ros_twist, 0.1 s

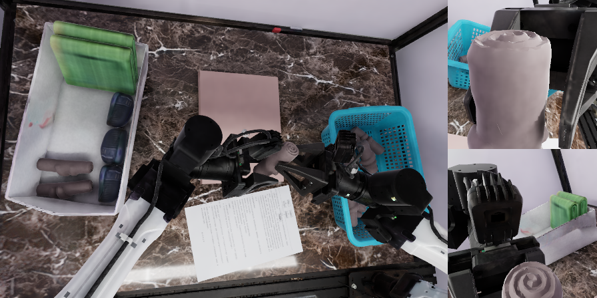R 334 -10 258, 34 94 -5, 85 -34 -40, 37. L 316 5 218, -8 -98 -20, -93 0 37, 45. Camera 289 202 702, 13 -22 -97, -2 -98 22

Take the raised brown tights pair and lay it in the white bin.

right_twist: {linear: {x: 0.000, y: 0.000, z: 0.000}, angular: {x: 0.00, y: 0.00, z: 0.00}}
right_gripper: {position: 0.000}
left_twist: {linear: {x: 0.000, y: 0.000, z: 0.000}, angular: {x: 0.00, y: 0.00, z: 0.00}}
left_gripper: {position: 0.000}
